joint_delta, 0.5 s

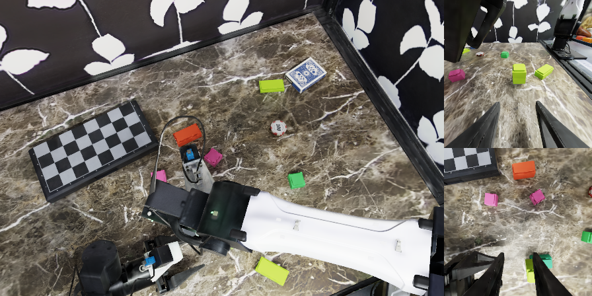R joints 53 105 84 -54 19 50, 294 -25 121, 41 -1 -91, -3 -100 0, 42. L joints -27 110 22 57 58 27, 220 32 50, 2 -97 -26, -100 -2 2, 55. Camera 137 -8 759, 37 -13 -92, -36 -93 -1

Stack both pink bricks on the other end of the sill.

R475683728446504510508 L500500500500500500501
